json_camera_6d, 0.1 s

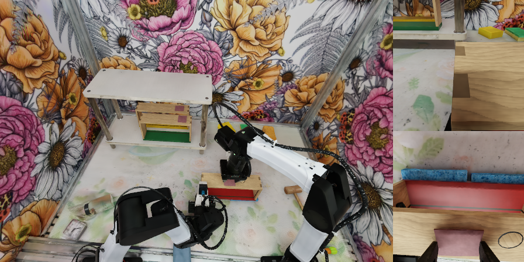R 130 189 743, -6 69 72, 100 4 5, 43. L 21 242 793, 2 -58 82, 100 5 1, 7. Camera 790, 4 -69 -72
{"right": {"position": [0.130, 0.189, 0.743], "rotation": [-0.001, -0.723, 0.691, 0.998, 0.044, 0.048], "gripper": 0.043}, "left": {"position": [0.021, 0.242, 0.793], "rotation": [0.047, -0.815, -0.577, 0.999, 0.049, 0.012], "gripper": 0.007}}

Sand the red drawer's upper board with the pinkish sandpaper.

{"right": {"position": [0.152, 0.207, 0.749], "rotation": [0.034, -0.673, 0.739, 0.993, -0.058, -0.099], "gripper": 0.032}, "left": {"position": [0.009, 0.265, 0.809], "rotation": [0.190, -0.830, -0.525, 0.982, 0.164, 0.096], "gripper": 0.000}}
